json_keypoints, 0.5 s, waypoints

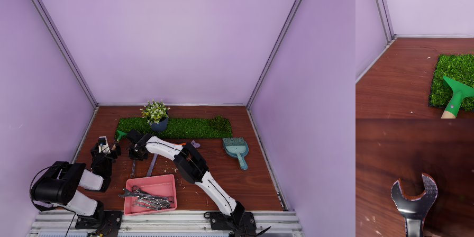R 304 192 28, 7 44 -89, 7 -90 -44, 13. L 344 335 115, 95 28 -14, 27 -96 -12, 93. Camera -132 -65 886, 65 1 -76, 1 -100 -1
{"right": {"points": [294.9, 138.7, 135.6, 302.6, 206.8, 35.7, 305.0, 176.8, 21.0]}, "left": {"points": [230.3, 301.0, 131.0, 359.3, 281.2, 107.8, 329.0, 389.0, 121.5]}}

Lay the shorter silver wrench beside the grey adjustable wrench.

{"right": {"points": [296.0, 141.2, 129.7, 305.7, 202.2, 26.4, 306.8, 184.2, 17.8]}, "left": {"points": [230.3, 301.0, 131.1, 359.4, 281.2, 108.1, 329.1, 389.0, 121.7]}}
